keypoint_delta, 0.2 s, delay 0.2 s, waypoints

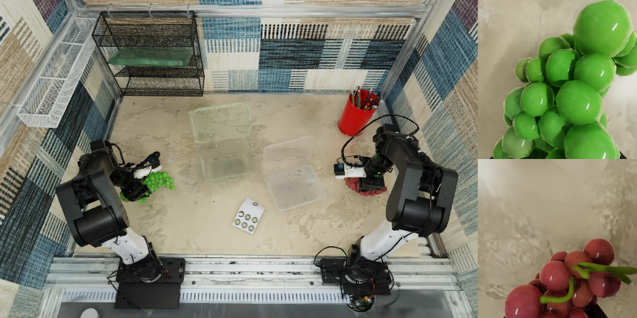R 397 865 454, -7 100 4, 12 -3 99, 45. L -332 867 450, 30 93 22, 55 2 -83, 66. Camera 925, -1 84 54, 100 1 0

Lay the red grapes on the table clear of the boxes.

R502520498499498499499502485 L501510492491501492499506483
